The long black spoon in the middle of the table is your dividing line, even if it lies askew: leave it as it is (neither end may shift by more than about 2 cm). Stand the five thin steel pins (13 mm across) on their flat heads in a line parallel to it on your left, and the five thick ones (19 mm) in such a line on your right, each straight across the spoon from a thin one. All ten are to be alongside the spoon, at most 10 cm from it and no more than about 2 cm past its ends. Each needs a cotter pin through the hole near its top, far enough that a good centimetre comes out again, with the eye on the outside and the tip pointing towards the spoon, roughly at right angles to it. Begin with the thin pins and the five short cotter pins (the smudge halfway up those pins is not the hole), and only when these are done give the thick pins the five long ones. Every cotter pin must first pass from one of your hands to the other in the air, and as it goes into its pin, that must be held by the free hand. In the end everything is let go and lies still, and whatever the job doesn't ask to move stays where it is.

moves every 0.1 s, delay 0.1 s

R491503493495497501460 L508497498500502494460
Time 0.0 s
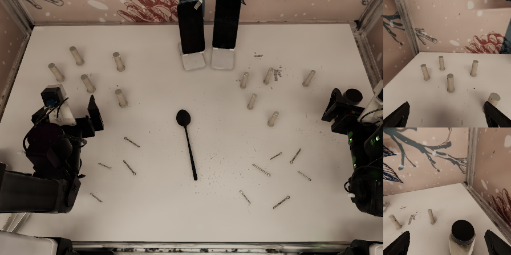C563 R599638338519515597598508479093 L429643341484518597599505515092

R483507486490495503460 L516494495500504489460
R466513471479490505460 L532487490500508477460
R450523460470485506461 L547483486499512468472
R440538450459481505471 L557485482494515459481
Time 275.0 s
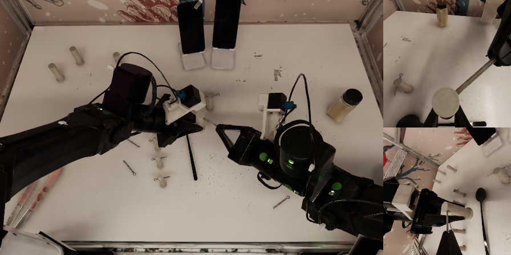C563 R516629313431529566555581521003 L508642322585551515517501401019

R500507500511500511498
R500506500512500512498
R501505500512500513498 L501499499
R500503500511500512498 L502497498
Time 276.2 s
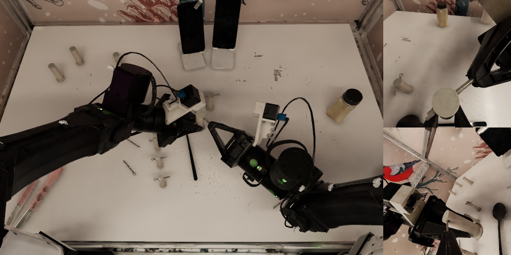C563 R512632317429501570538585538003 L508643322585551514517500401019

R496501502
R497501500
R498501500
R498501499 L498501500
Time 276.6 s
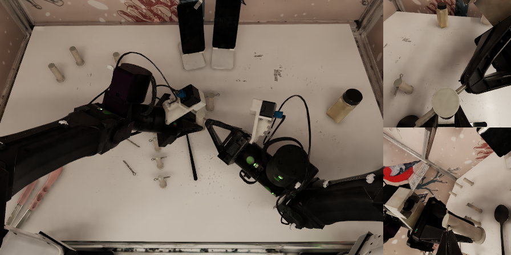C563 R511632318429500570537585538003 L508642322585551515516501401019

R499502499 L499501499
R500502498 L499501500
R500502499 L499501499
R500502498 L499501499
R500502498 L499501500
R500502498 L499501500
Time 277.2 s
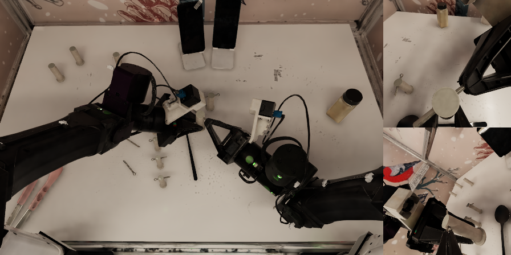C563 R511632319429500570537585538003 L508642322585551515517501401019

R500501498
hold
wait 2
R500501499500500500523
R500501499500500500523
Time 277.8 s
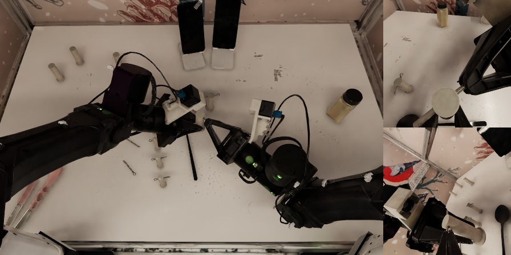C563 R510632318429500570537585538006 L508642322585551515517500401019

R501501499500500499517
R501504500
R501505500
R501505500
R501505500
R501504499
R503504497
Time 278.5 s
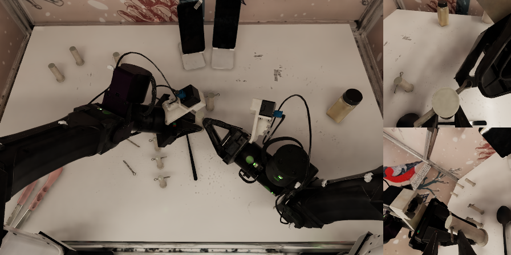C563 R510631318428499570536585539025 L507643322584552515517500402019

R505503495
R515499488499501498500
R524494483498501497500
R533487484491503490500 L501501501499498498490
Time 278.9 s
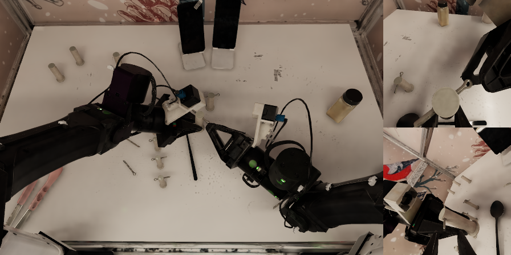C563 R513633316428503570539585537025 L507643322584552515517500402019

R537484489484505483500 L502502503497496497490
R532494494480505480500 L506506507496489497490
R525514497477505478500 L509509513495483497490
R514536498478502479500 L513516521495473497490
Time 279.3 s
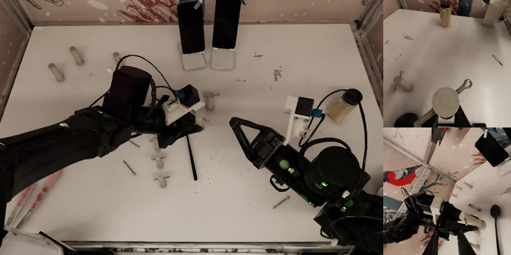C563 R524618312432506573543584533025 L508644322584551518522498402019

R508540497482501483500 L514521529495464497490
R505530498488500489500 L515525537497456497490
R502510500495500495500 L514525543499450497490
R500499502 L510520546503450496490
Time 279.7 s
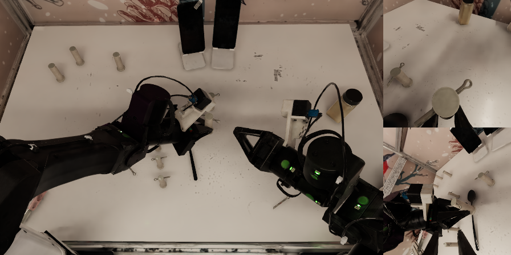C563 R526629310435530570556581517025 L514652325577553536547492412019

R499494503 L506516546505451494490
R499492503 L501511544507457495490
R499492503 L501505541508462496490
R500495502 L500501535508471497490
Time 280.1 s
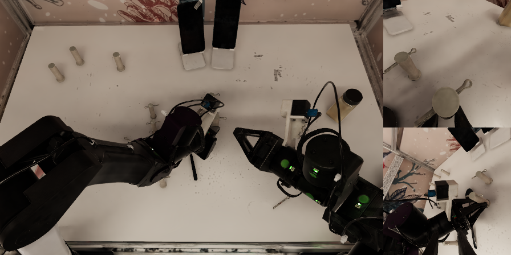C563 R526629311436532570557580516025 L518663331557555561576493435019

R500498501 L499502528508477499490
L496506521506483501490
L496510516504487502490
L497509513503491502490
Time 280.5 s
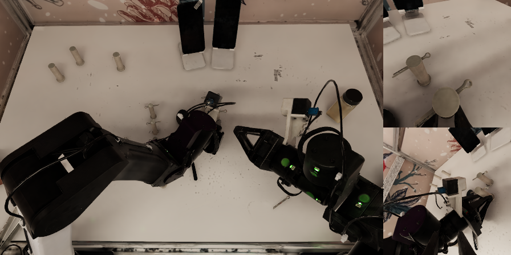C563 R526628311436531570557580517025 L519665337545553572586496449019

L498508511503493502490
L499507510504494501490
L500507509504495500490
L501506509504495500490
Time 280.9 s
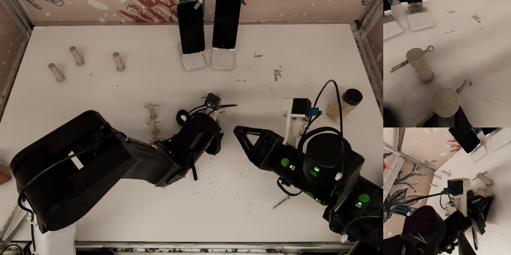C563 R526628311436531570557580517025 L518669337541554573588498452019

L501504509504496500490
L501502509504496499490
L500503508503496500490
L499503508503496500490
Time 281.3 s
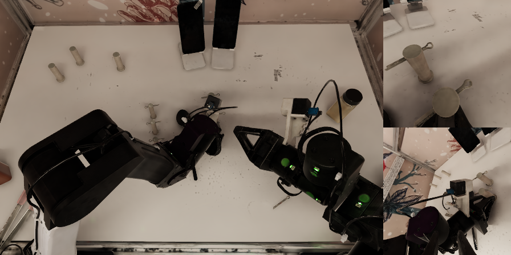C563 R526628311436531570557580517025 L519670338541553574588498452019

L499503507502496500490
L499503507502496500490
L499503507502496501490
L499503507502496501490
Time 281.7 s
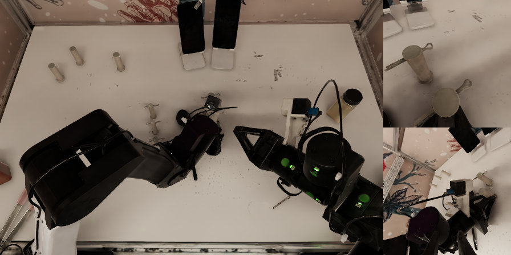C563 R526628311436531570557580517025 L519670338541552574588498452019

L498503505502496501490
L498503503501497501490
L498502501
L498502500
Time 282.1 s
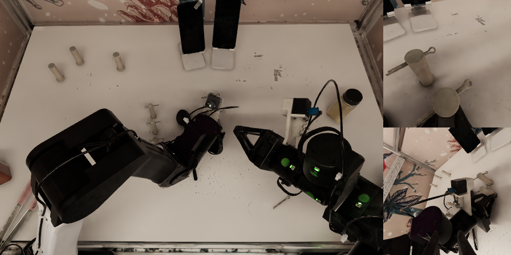C563 R526628311436531570557580517025 L519670340539551577589499455019

L498502499
L499502499
L499502499
L499502499
L499502499
L499502499
L499502499
L499502499
R511500503500504500500 L499502499499501501515
R522500507500507500500 L499502499499500501515
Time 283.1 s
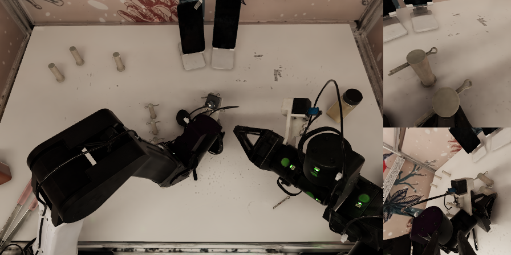C563 R527628311436531570557580517025 L519670340538550577590499456019

R545501514500515500500 L499502499499500501513
R563506517498521499500
R577514519496526497500 L497497496
R582521519494528497500 L494495493500499500500
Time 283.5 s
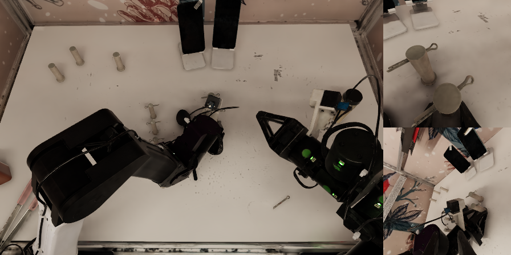C563 R541622318448524582556582511025 L518671340538552577590500456032

R584524519492529497500 L489494484498499501500
R583525518492530498500 L485492476496499503500
R581522518493529499500 L493479466495504501500
R579520518494528499500 L502470460495507500500
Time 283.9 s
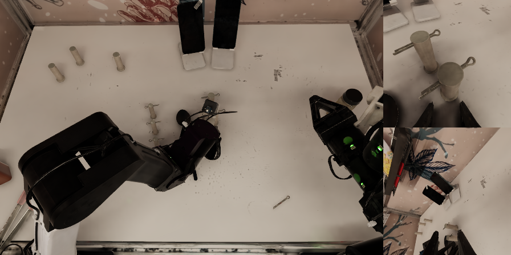C563 R570623326481525595557582490025 L515671335536556575590501456032

R570516517495524500500 L521471454491513503500
R560510516497520500500 L538478449486517508500
R542498513501514500500 L548490443479521515500
R530489511504510500500 L551497437475522519500
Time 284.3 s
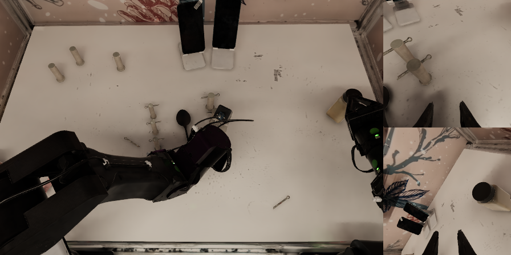C563 R594631331508534594551579466025 L524661322544562565583500444032

R516487508505505500500 L545503432473522524500
R508492504503503500500 L538514428472521528500
R502495502 L531525426472520533500
R501496501 L526526426472519536500
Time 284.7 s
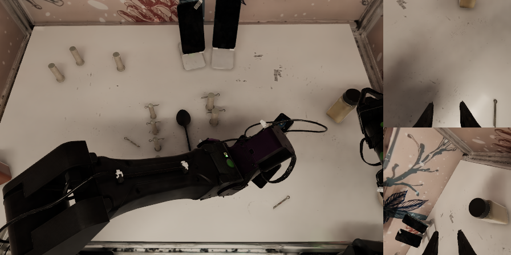C563 R599629333514532594549580466025 L548654305547578541568498426032

R501497501 L517527434476515534500
R501497501 L509527442479512531500
R500498500 L489532460485507524500
L479534476490503518500
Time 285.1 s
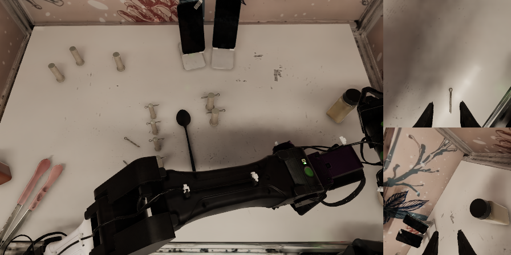C563 R599628333514531594550580466025 L563659287531593518554498416032

L475526488493500513500
L483516495496499508500
L488512496497499506500
L490511497497500505500
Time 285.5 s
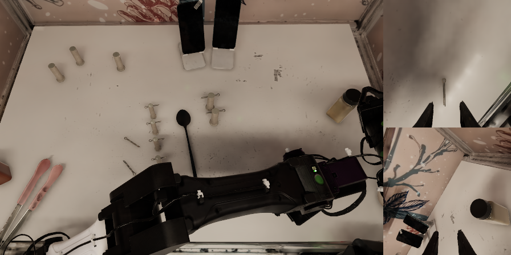C563 R599628333514531594549580466025 L560664283522597513553499415032

L490511497497500504500
L491511497497500504500
L492510498498500504500
L494507499498500503500
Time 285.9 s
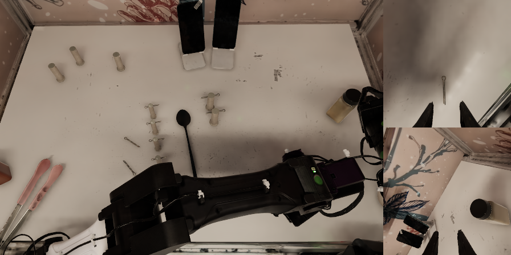C563 R599628333514531594549580466025 L558665282520597512553499415032

L496504500
L498501501
hold
hold
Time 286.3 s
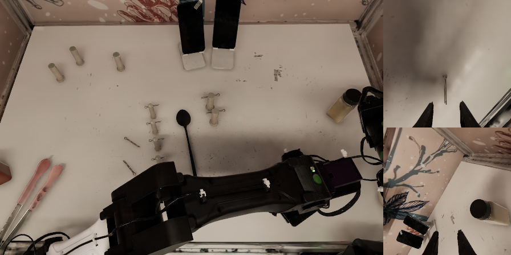C563 R600628333515531594549580466025 L557666282518598510553499415032

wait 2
L501508500501500500492
L501516500501499500492
L501520500501499500495
L503519501
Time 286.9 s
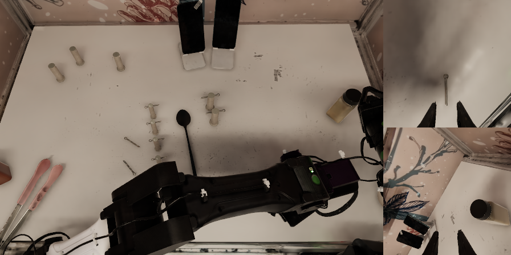C563 R600628333515531594549580466025 L556669282517598510553499415025

L505514501
L507509502501500497500
L506504502501500497500
L506503502501500497500
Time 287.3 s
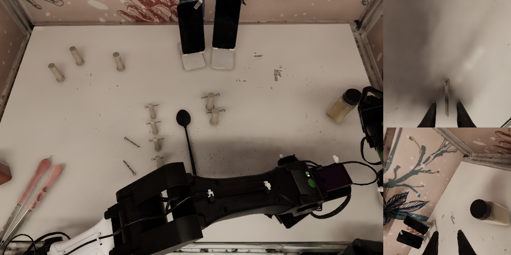C563 R600628333515531594549580466025 L556674282515598509553500415025

L506503502501500497500
L506503501501500497500
L504503501
L503503501
